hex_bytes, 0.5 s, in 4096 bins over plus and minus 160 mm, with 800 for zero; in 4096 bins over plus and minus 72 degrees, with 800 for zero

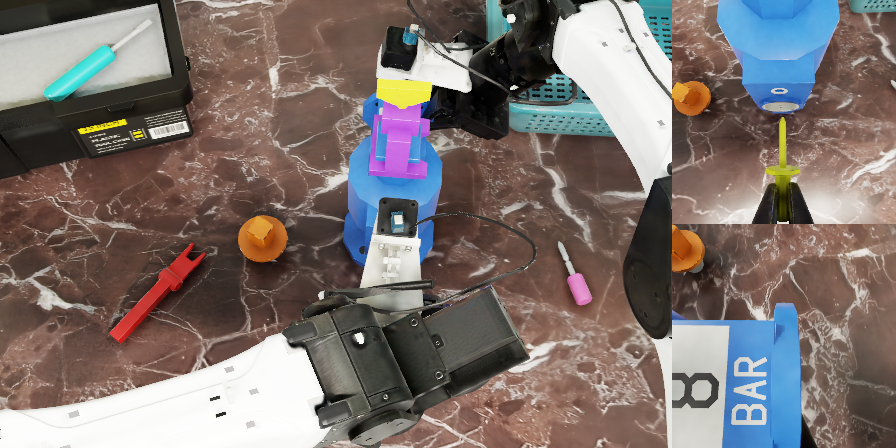R 89 760 461, -56 83 3, 9 2 100, 9. L 36 708 233, 6 80 60, 99 0 -10, 9. Camera 857, -1 91 41, 100 1 0

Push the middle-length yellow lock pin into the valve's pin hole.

800800800800800800FFF8647EA84E80D7F97FDFFF
